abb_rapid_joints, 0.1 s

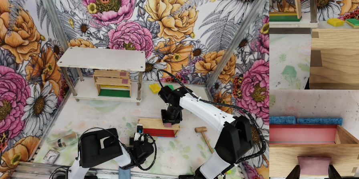R joints 28 96 82 -76 1 30, 263 -169 130, 0 -3 -100, -3 -100 3, 43. L joints -72 117 40 49 -67 -25, 263 -4 54, 98 -4 -19, -5 -100 -2, 7. Camera -113 50 790, 69 -3 -72, -1 -100 4
T_ROB_R: MoveAbsJ [28.2,95.7,81.7,-76.5,1.2,29.8], vmax, fine, tool0;
T_ROB_R: g_MoveTo 43.5;
T_ROB_L: MoveAbsJ [-71.7,117.0,39.7,49.4,-67.0,-25.0], vmax, fine, tool0;
T_ROB_L: g_MoveTo 6.9;

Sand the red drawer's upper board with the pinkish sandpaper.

T_ROB_R: MoveAbsJ [21.6,94.0,75.6,-78.7,4.7,23.1], vmax, fine, tool0;
T_ROB_R: g_MoveTo 32.3;
T_ROB_L: MoveAbsJ [-71.5,118.3,38.5,43.4,-65.6,-23.1], vmax, fine, tool0;
T_ROB_L: g_MoveTo 0.0;
